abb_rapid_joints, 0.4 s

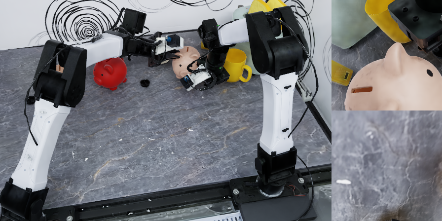R joints 9 114 74 -38 3 -100, 404 -250 33, 23 -1 -97, 92 32 21, 1. L joints -34 141 116 -13 40 65, 463 -141 126, 13 -88 -46, -83 15 -54, 18. Camera -322 25 780, 64 -11 -76, -17 -99 0
T_ROB_R: MoveAbsJ [8.8,113.5,73.9,-37.7,2.8,-100.0], vmax, fine, tool0;
T_ROB_R: g_MoveTo 0.7;
T_ROB_L: MoveAbsJ [-33.9,141.4,115.8,-12.9,39.6,65.4], vmax, fine, tool0;
T_ROB_L: g_MoveTo 17.6;

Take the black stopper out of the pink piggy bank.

T_ROB_R: MoveAbsJ [8.3,115.5,74.0,-38.6,0.9,-101.2], vmax, fine, tool0;
T_ROB_R: g_MoveTo 0.0;
T_ROB_L: MoveAbsJ [-34.0,143.1,114.7,-7.8,37.1,65.9], vmax, fine, tool0;
T_ROB_L: g_MoveTo 0.0;
